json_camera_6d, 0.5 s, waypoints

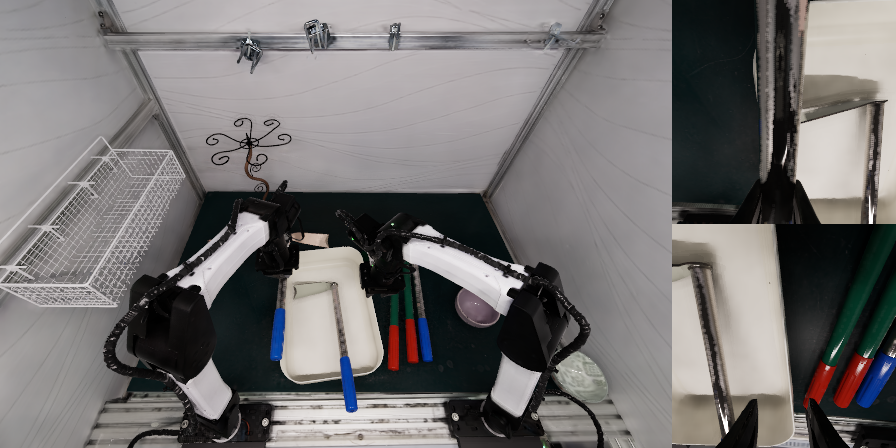R 101 178 705, -8 67 74, 100 3 8, 35. L -140 131 725, 1 61 79, 100 -5 3, 21. Camera 794, 0 -64 -77
{"right": {"position": [0.101, 0.178, 0.705], "rotation": [-0.035, -0.740, 0.671, 0.996, 0.029, 0.084], "gripper": 0.035}, "left": {"position": [-0.140, 0.131, 0.725], "rotation": [-0.058, -0.788, 0.613, 0.998, -0.052, 0.029], "gripper": 0.021}}

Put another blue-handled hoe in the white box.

{"right": {"position": [0.233, 0.149, 0.761], "rotation": [0.046, -0.858, 0.511, 0.993, 0.097, 0.073], "gripper": 0.035}, "left": {"position": [-0.040, 0.206, 0.699], "rotation": [-0.123, -0.778, 0.616, 0.985, -0.023, 0.168], "gripper": 0.007}}
